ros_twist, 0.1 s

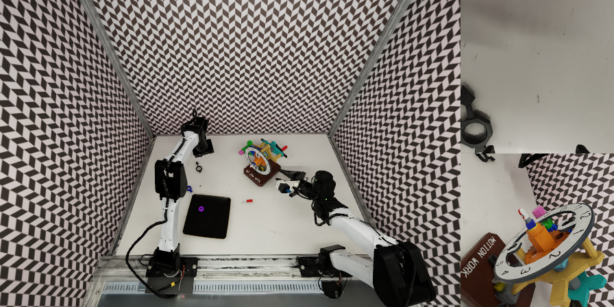R 315 -147 187, 68 70 -24, 52 -23 82, 37. L 515 201 96, 29 -9 -95, 22 -96 16, 52. Camera -120 56 881, 63 1 -78, 0 -100 -2

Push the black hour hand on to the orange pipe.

right_twist: {linear: {x: 0.000, y: 0.000, z: 0.000}, angular: {x: 0.00, y: 0.00, z: 0.00}}
right_gripper: {position: 0.037}
left_twist: {linear: {x: -0.024, y: 0.068, z: 0.003}, angular: {x: 0.08, y: 0.31, z: 0.21}}
left_gripper: {position: 0.053}
